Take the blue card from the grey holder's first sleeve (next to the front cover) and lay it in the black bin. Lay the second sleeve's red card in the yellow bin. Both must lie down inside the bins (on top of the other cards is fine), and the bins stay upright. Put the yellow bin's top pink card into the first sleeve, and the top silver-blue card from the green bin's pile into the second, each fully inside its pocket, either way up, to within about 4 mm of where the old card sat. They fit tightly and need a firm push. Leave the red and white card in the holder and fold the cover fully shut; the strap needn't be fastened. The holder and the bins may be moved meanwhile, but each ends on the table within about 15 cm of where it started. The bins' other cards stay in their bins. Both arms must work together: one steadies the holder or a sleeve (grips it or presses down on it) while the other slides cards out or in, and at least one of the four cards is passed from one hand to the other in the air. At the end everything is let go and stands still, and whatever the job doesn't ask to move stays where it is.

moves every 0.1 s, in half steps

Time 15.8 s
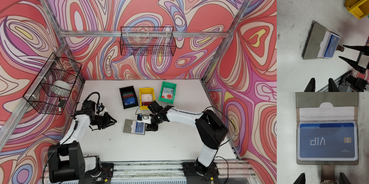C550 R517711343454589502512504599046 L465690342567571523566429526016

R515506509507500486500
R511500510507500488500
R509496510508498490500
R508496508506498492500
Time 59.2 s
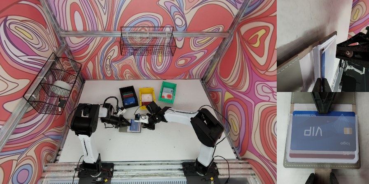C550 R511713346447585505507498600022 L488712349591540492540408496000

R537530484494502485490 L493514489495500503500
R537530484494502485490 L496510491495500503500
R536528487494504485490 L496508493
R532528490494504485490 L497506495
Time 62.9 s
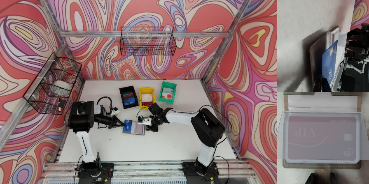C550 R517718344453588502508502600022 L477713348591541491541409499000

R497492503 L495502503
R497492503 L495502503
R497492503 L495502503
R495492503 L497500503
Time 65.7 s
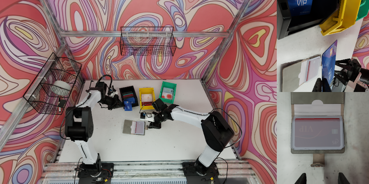C550 R521705347451587507509497600041 L478685374575565511564424513000

R528448528502494485500 L504472602501476520500
R528484511497494482500 L501498568493482514500
R528504528500494475487 L504508563494488510500
R521514550502494468487 L507502568497492505500
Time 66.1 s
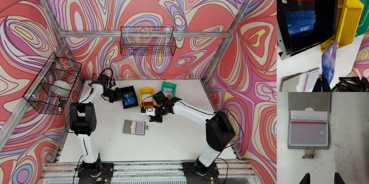C550 R522696353454588509506493600030 L477685387569570515568429520000

R515512575507494465493 L513496590
R517520558506496469500 L514494569
R522522554506494467486 L513510548
R525520557505494464486 L513522534
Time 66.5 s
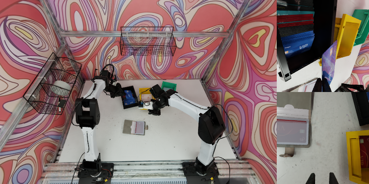C550 R521693364463592514503486599017 L478687397569571515568430521000

R518516578509494463492 L513530542
R521522557506496467500 L512522538
R525524549504496466486 L511524528
R526526545502496467486 L511518520509500502500
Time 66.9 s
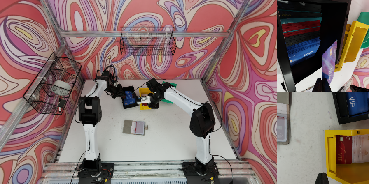C550 R520690375472594520499479598001 L478692401569571514568430523000

R520522555504496468500 L511518518511500501500
R525526547503496470500 L511526512508500500500
R526530535499496471500 L510532508
R524532521498498476500 L510524508
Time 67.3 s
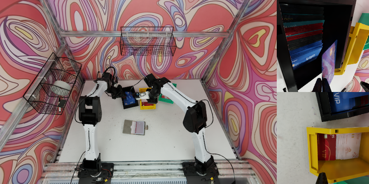C550 R520688384479595524495474597000 L478696401569571514568430523000

R521536509494498479500 L511520512506500500500
R520538499494500483500 L511520512506500500500
R516536500494500485500 L511526510
R515536500495500487500 L510530506
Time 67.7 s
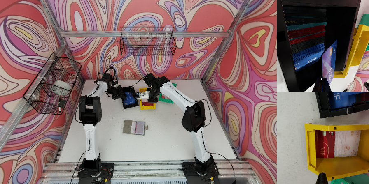C550 R522689384482595524494475597000 L478698402569571515568430522000

R513536501495500489500 L510528506
R509532502496500491500 L510526508
R506520500497500495500 L511518510
R504510499 L510514508
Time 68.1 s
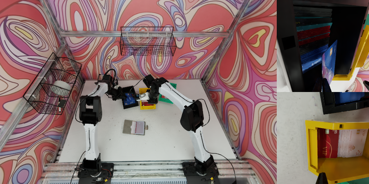C550 R523693384486597522493477597000 L478701402569571515568430522000

L510510508
L510508506
L510506506
L510506506
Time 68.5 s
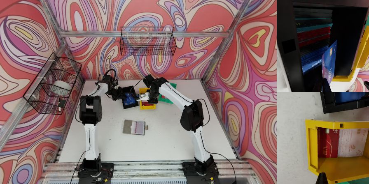C550 R523693384486597522493477597000 L479701402569571515568430521000

L509506504
L505502505
L501500504
hold
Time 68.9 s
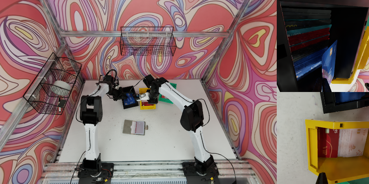C550 R523693384486597522493477597000 L480702402569571516568430520000

hold
hold
hold
R490520501497502495500 L500508500497500511500
R480540501494502491500 L502516499494500524500
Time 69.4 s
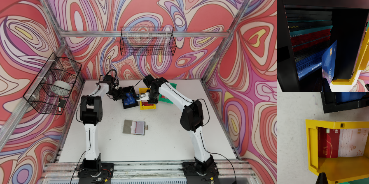C550 R523694385487597521493478597000 L479703402567573516570431521000

R476556502491502490500 L502512499493500522516
R478560502491504490500 L502506499496500516516
R483550496490502494500 L497502497496498507512
R484538500491502498500 L490508494493498506500
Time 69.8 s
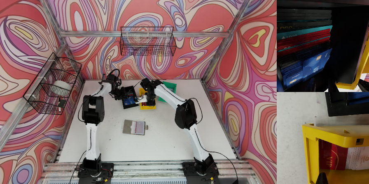C550 R522704386492599515493484599000 L482703403563576515574435520015

R488534501491500498500 L484476494495498505500
R488536501490500501500 L480448493495498505500
R489528497490500501500 L474420494
R488514493492500502500 L470402495
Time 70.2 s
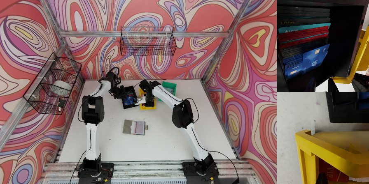C550 R520710387494599512493488599000 L480697402561578514575438523015

R489502490 L466400490
R491498482 L472408464505500486512
R492498471495500503500 L479412442508500475512
R492498469493500504500 L488418437511502470507
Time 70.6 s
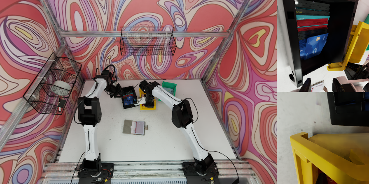C550 R520711387494599511493488599000 L475691399562578513573437527026

R494488460495500503500 L501406440523502461514
R493474456497500505500 L512406441533500450514
R492468461498500507500 L515424453528502458508
R485466458500500506500 L514418457532500455513
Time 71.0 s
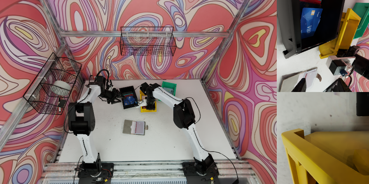C550 R523713382496600508494492599000 L474685385574565517560425526043

R482470455500498508500 L514414459536498449513
R483472459500498506500 L510428460528500458507
R482472455500498506500 L509418456529500453514
R482474453500500506500 L511410456536500449514
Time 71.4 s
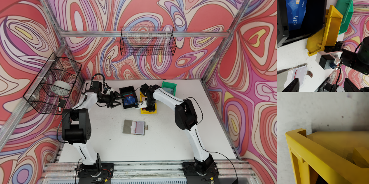C550 R523713378495600508494492599000 L475681378583550525545413522062

R485476456500500506500 L511426456528500458508
R484474455500498506500 L510418450530500455513
R485476452500498506500 L508410450536500449513
R487476460500500506500 L505426455528502458507
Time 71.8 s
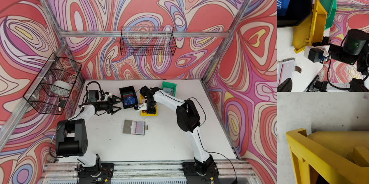C550 R523712373495600507494492600000 L475678368590531532526405520077

R484476469500500506500 L505418449532502455514
R484476479500500506500 L505406447537502453514
R487478483 L503422448534504462508
R486450487505498511500 L502420468531506475500
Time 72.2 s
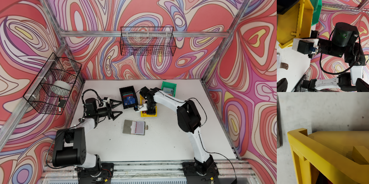C550 R523712371495600507494493600000 L476675361592512536507402516090

R487422489510496516500 L500424484531508486500
R489402507516496523500 L499434490527508493500
R492396525519496526500 L499452488522506496500
R501428551517494527500 L499466488518506499500
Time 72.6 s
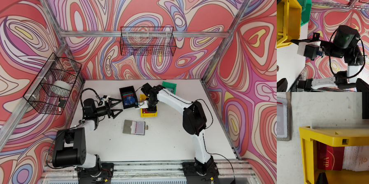C550 R522700372486598513493486599000 L476669361593506536502401510090

R506460571514494523500 L499472488516506500500
R507476583516494521500 L499478490513504501500
R496482565515494517500 L500486492508502500500
R487494553512492513500 L501496496
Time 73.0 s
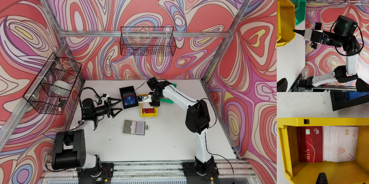C550 R525696381479596519495480598000 L476666359594503534502400503090

R485502547507492513500
R486502549507492513500 L499504502
R492500550507494513500 L499504502
R495498543509496510500 L499504502
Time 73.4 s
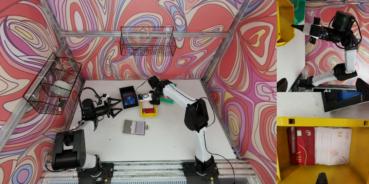C550 R525697386475595519494479597000 L476666359594503534502400503090

R491496537509496510500 L501504502
R489496536509496510500 L501504502
R489496538507496511500 L501504502
R492498539507496511500 L501504502
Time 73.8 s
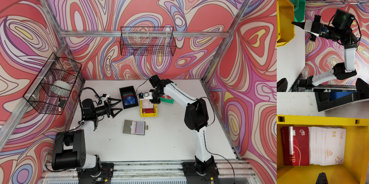C550 R526697389473594521493477597000 L476666359594503534502400503090

R490498534506498509500 L501504502
R490500525506498507500
R487498520506498507500
R487496520506498507500
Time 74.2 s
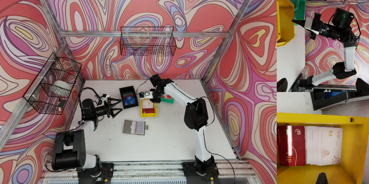C550 R526697390472594521494476597000 L476666359594503534502400503090

R488498518506498507500
R488498518505498505500
R489498515503498505500
R493500512
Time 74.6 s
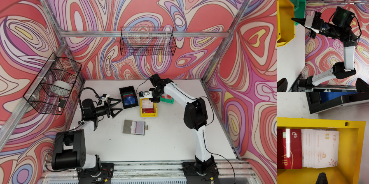C550 R525697392470593522493475596000 L476666359594503534502400503090

R498500507
hold
hold
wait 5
R492514517505504486500
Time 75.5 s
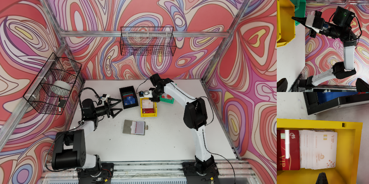C550 R524697393469592523493474596000 L476666359594503534502400503090

R482530534510508475500
R477544545515512463500
R479556539511516456500
R492544517507514463500
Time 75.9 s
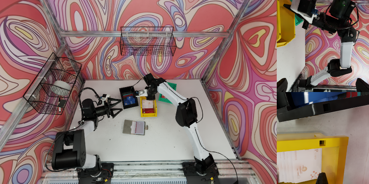C550 R518702402480593531493467594000 L476666359594503534502400503090

R506540507505512470500
R520538497502512475500
R515534502503510481500
R513536503502508485500
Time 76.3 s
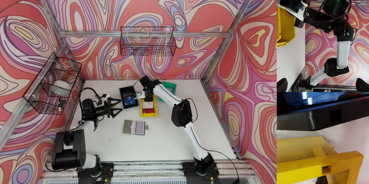C550 R518708402489594532492467594000 L476666359594503534502400503090

R511534501501506489500
R508528500502506491500
R508528498502504493500
R509532494500504492500
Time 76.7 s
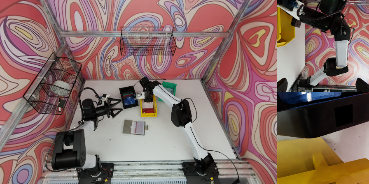C550 R519710403490594533493466594000 L476666359594503534502400503090

R507532494500504492500
R505522497502504493500
R505522497502504493500
R507522494500504494500
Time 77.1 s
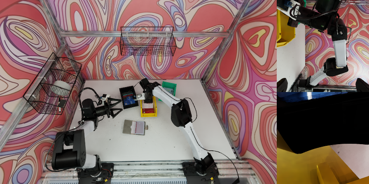C550 R519713403491594533493466594000 L476666359594503534502400503090

R507514494502504493500
R508516492500504494500
R508514492500504492500
R508514492500504492500
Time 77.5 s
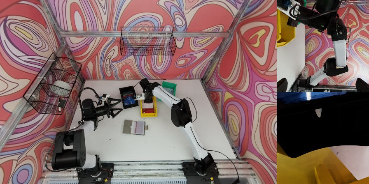C550 R518713404490594534493466594000 L476666359594503534502400503090

R508514492500504492500
R510514491500504492500
R510514491498502492500
R510514491498502492500
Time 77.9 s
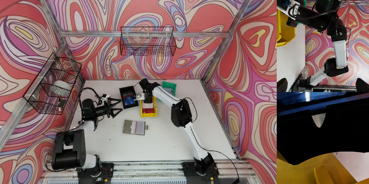C550 R518713404491593535493465593000 L476666359594503534502400503090

R511514480496502493500
R511514470496502493500
R511514462496502493500
R512514458494500491500
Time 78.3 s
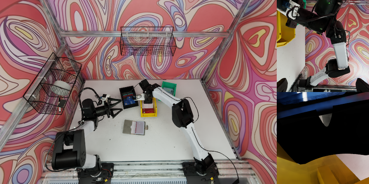C550 R518713403491592538495461592000 L476666359594503534502400503090

R511514454490500492500
R513514453488500495500
R510514452486498495500
R510514450486498495500
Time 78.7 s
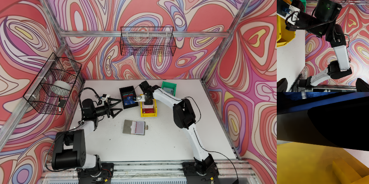C550 R519713401493591540495460591000 L476666359594503534502400503090

R506514453486498495500
R505514457486498495500
R504514462484498496500
R505514464484498496500
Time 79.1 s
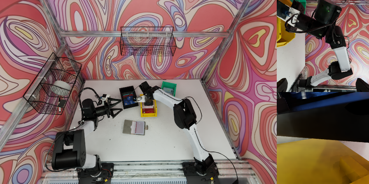C550 R520713400493591540495459591000 L476666359594503534502400503090

R505514464484498496500
R505514464484498496500
R504512466486496495500
R504512466486496495500
R504512466486496495500
R504512460486496495500
R503512458487498497500
R503512464489498497500
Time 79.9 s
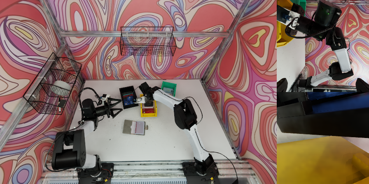C550 R520713396494592538494461592000 L476666359594503534502400503090

R505512470491498498500
R505512472491500498500
R504510476493500498500
R502510483494500500500
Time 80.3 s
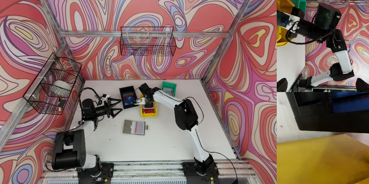C550 R520713394494593537494463593000 L476666359594503534502400503090

R503510487
R503510489
R501510489
R502510491
R502510491
R502510491
R502510491
R501488489
R501464489
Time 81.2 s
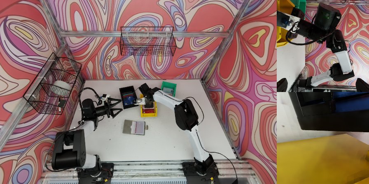C550 R520713393494593536494464593000 L476666359594503534502400503090

R508448490491496506516
R510430497489494515516
R512420515491492527536
R515410527493490537525
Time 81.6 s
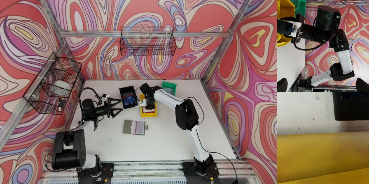C550 R522712387492597521492478597032 L476666359594503534502400503090

R521404542497492544537
R517398543498490548525
R502408539506490538512
R490422532511490528500
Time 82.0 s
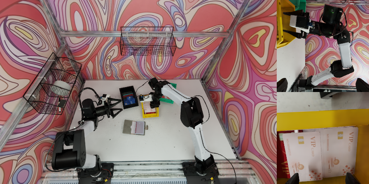C550 R528708389477597512495487599063 L476666359594503534502400503090

R485432529515492519500
R488434532519494516500
R486434535520496513500
R487436538522496513500
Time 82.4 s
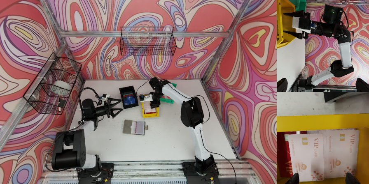C550 R527706388474596510493487599063 L476666359594503534502400503090

R488440534521498511500
R494456526517500508500
R497478519510500506500
R500498515
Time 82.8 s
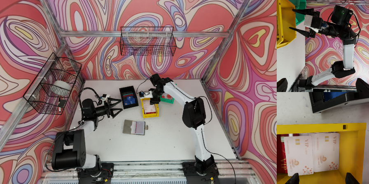C550 R525698392469593518492479597063 L476666359594503534502400503090

R503508510
R503512503
R500512500
R499514498
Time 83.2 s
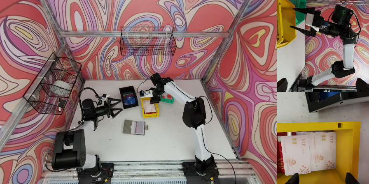C550 R525698393469593519493478597063 L476666359594503534502400503090

R499514498
R499514498
R499512498
R501512498
R499512498
R501512498
R499510498
hold
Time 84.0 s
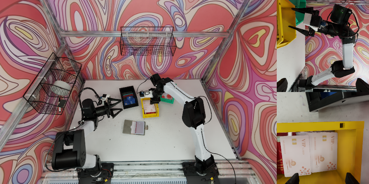C550 R525699393469593518493479597063 L476666359594503534502400503090

hold
hold
hold
R490516478503504487464
R481530459503506472464
